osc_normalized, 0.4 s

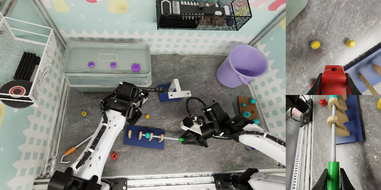R 188 -60 84, -23 74 -63, 87 -13 -47, 19. L 317 173 92, 20 -25 -95, -69 -72 5, 32. Camera 127 179 750, 40 -8 -91, -4 -100 7

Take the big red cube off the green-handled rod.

[0.000, 0.000, 0.000, 0.000, 0.000, 0.000, 1.00, -0.089, 0.075, -0.138, 0.014, -0.010, 0.313, 1.00]
